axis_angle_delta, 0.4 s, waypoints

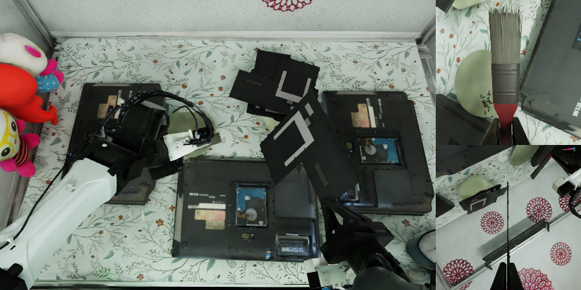R 166 -170 270, 86 29 -42, -3 85 53, 2. L 339 99 125, 37 -40 -84, -92 -26 -29, 12. Camera 54 23 821, 39 -2 -92, -5 -100 0

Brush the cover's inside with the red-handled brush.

right gripper: 0.0
left position: 0.5 0.5 -1.0; rotation: -0.34 0.39 0.85 49.5; gripper: 0.0
